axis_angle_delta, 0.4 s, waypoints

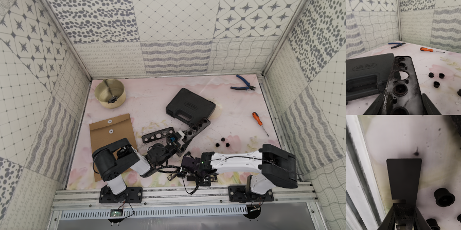R 66 -80 21, 0 -1 -100, 100 -5 0, 24. L 238 -9 129, 65 -76 -7, -76 -65 -5, 49. Camera -139 38 977, 51 2 -86, -1 -100 -2

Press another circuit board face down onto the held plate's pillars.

right position: 0.0 -1.1 5.4; rotation: 0.55 -0.01 -0.83 13.1; gripper: 0.7
left rotation: 0.83 0.56 -0.07 0.2; gripper: 2.5
